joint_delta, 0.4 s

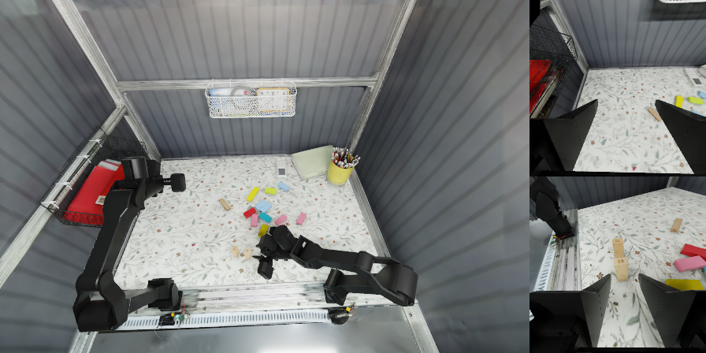R joints 54 70 20 12 -17 -7, 147 -19 81, 21 78 -59, 94 -32 -8, 40. L joints 0 70 76 -44 0 1, 355 307 307, 79 1 -61, 0 -100 -2, 86. Camera -129 -53 892, 63 -1 -78, -4 -100 -2

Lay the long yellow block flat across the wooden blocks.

R492485540404505525499
